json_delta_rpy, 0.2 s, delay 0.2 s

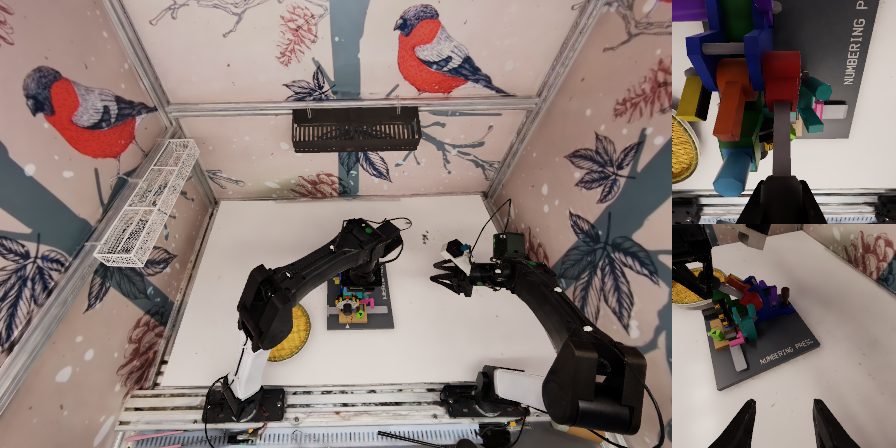R 282 -209 181, 37 77 -52, 90 -44 -1, 37. L 247 3 152, 0 0 -100, -2 -100 0, 21. Camera -119 63 883, 64 0 -77, -2 -100 -1

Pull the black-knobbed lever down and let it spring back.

{"right": {"grip": 0.40}, "left": {"position": {"x": 0.3, "y": 0.0, "z": -0.1}, "rotation": {"roll": 0.0, "pitch": -0.1, "yaw": 0.0}, "grip": 0.20}}
